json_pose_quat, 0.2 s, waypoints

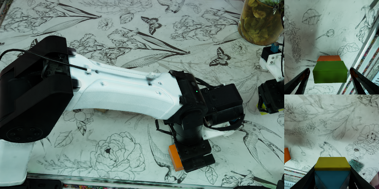R 221 -284 114, 19 5 -98, 30 -95 0, 59. L 123 -92 52, 6 -18 -98, -95 -32 0, 93. Camera -158 12 701, 55 3 -83, 6 -100 1
{"right": {"position": [0.221, -0.284, 0.114], "rotation": [0.013, -0.983, -0.154, -0.097], "gripper": 0.059}, "left": {"position": [0.123, -0.092, 0.052], "rotation": [0.057, 0.809, -0.579, 0.079], "gripper": 0.093}}

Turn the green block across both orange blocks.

{"right": {"rotation": [0.008, -0.983, -0.153, -0.100], "gripper": 0.019}, "left": {"position": [0.124, -0.092, 0.053], "rotation": [0.062, 0.809, -0.578, 0.081], "gripper": 0.037}}
